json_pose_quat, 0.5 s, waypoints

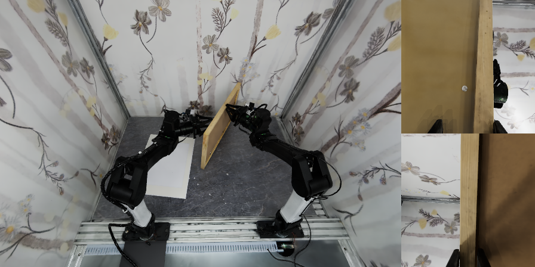R 489 -81 332, 72 68 9, 6 7 -100, 13. L 396 17 315, 29 -96 -2, 5 -1 100, 45. Camera -137 74 880, 64 -2 -77, -2 -100 1
{"right": {"position": [0.489, -0.081, 0.332], "rotation": [0.679, -0.618, 0.268, -0.291], "gripper": 0.013}, "left": {"position": [0.396, 0.017, 0.315], "rotation": [0.693, 0.705, 0.122, 0.090], "gripper": 0.045}}

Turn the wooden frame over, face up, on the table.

{"right": {"position": [0.489, -0.078, 0.324], "rotation": [0.672, -0.627, 0.268, -0.289], "gripper": 0.000}, "left": {"position": [0.389, 0.007, 0.325], "rotation": [0.700, 0.702, 0.099, 0.091]}}
